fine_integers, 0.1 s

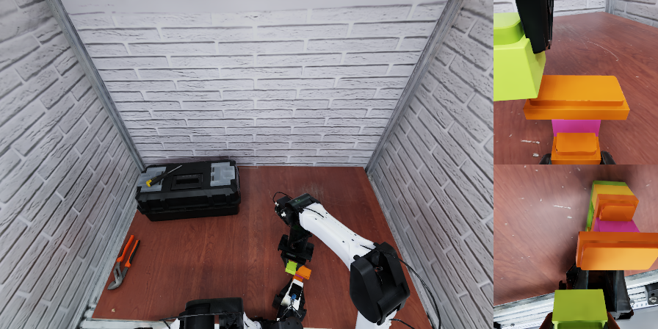R 230 -130 118, -34 9 -94, -36 -93 4, 30. L 197 -150 32, 89 -40 -20, -41 -91 -2, 30. Camera -53 -12 891, 69 4 -72, 3 -100 -3
22967,-12993,11773,-30181,5703,5477,3041,19689,-14973,3189,21963,-4883,18068,3039

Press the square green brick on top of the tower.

23157,-15307,12003,-29835,6401,4833,0,19690,-14976,3184,21966,-4878,18065,0
